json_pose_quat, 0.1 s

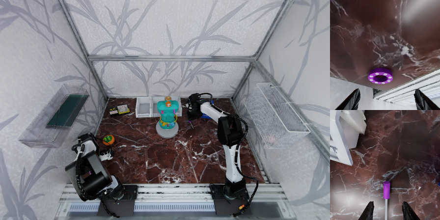R 483 -149 55, 28 9 -95, 32 -95 0, 35. L 118 469 50, -22 26 -94, -78 -63 0, 66. Camera -120 57 887, 63 -1 -77, 0 -100 1
{"right": {"position": [0.483, -0.149, 0.055], "rotation": [0.022, -0.976, -0.158, -0.149], "gripper": 0.035}, "left": {"position": [0.118, 0.469, 0.050], "rotation": [0.072, -0.889, 0.425, 0.156], "gripper": 0.066}}

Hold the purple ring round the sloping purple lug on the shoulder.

{"right": {"position": [0.487, -0.148, 0.035], "rotation": [0.022, -0.976, -0.154, -0.152]}, "left": {"position": [0.117, 0.486, 0.039], "rotation": [0.084, -0.859, 0.483, 0.149]}}
